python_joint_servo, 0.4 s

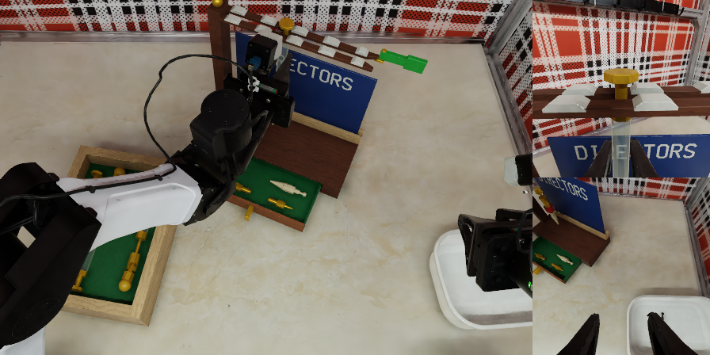R joints 8 33 53 -60 2 0, 196 -286 258, 76 6 -65, 9 -100 1, 42. L joints -42 116 69 50 -17 3, 468 -48 245, 91 -42 6, -42 -91 -2, 14. Camera -6 0 755, 47 -4 -88, -2 -100 3
right.servo_j([0.139, 0.574, 0.924, -1.048, 0.043, 0.001])
right.gripper.move(0.042)
left.servo_j([-0.730, 2.026, 1.209, 0.879, -0.289, 0.050])
left.gripper.move(0.014)

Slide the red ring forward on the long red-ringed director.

left.servo_j([-0.653, 2.004, 1.171, 0.893, -0.212, 0.028])
left.gripper.move(0.000)
